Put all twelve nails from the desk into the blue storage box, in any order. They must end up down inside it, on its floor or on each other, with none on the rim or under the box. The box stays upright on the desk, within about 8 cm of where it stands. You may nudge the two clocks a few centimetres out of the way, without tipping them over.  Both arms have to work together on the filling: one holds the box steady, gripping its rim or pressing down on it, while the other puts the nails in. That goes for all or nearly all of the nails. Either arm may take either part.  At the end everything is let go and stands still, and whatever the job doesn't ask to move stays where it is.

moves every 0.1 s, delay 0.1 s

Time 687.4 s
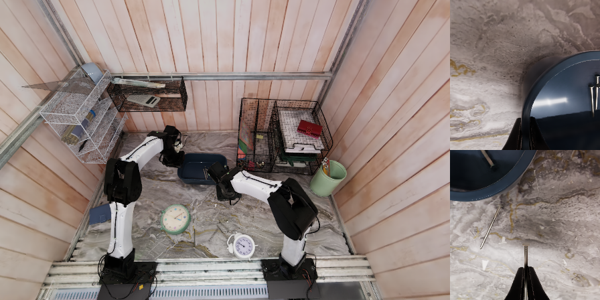C551 R503707353498596527599498514003 L442710392518598511598482495006

R501479497 L499504499
R505493493 L499504499
R502494496 L499504499
R499493499 L499504499
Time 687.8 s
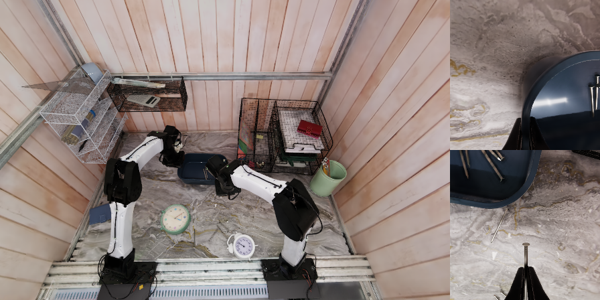C551 R503700353499597525599497513003 L442710392518598511598482495006

R497493502502500502499 L499504499
R497495503 L499504499
R497498502 L499504499
R497499502 L499504499
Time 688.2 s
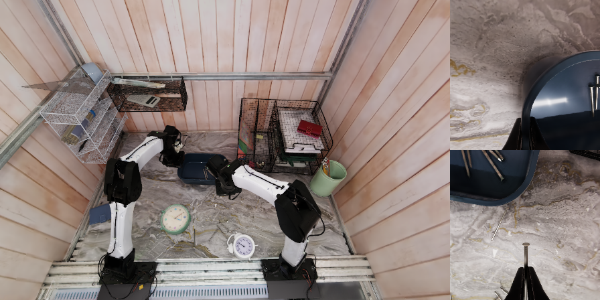C551 R503699352498597526599498513003 L442710392518598511598482495006

R498499502 L499504499
R499499502 L499504499
R499499502 L499504499
R499499502 L499504499
R499499502 L499504499
R499499501 L499504499
L499504499
L499504499
L499504499
R491498513501499502499 L499504499
R482495525501498504499 L499504499
R482497525501498504499 L499504499
R482504526499497502499 L499504499
R484509526497497501499 L499504499
